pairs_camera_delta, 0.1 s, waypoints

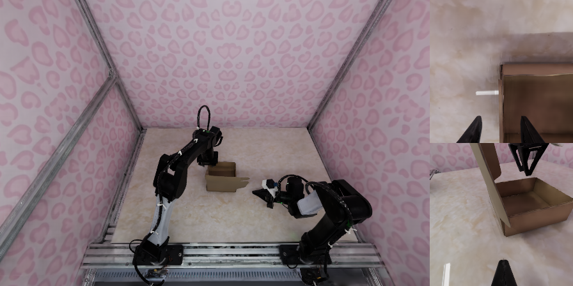R 195 242 870, -92 -6 38, 31 -70 64, 0. L -36 118 952, 0 59 81, 100 4 -2, 40. Camera 892, 0 -63 -77

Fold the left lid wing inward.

R: position x=-4 y=-4 z=-12 rotation rx=+2.8 ry=-3.2 rz=-0.7 grip=+1 | L: position x=+0 y=-1 z=-2 rotation rx=-0.1 ry=-0.3 rz=+0.0 grip=+1
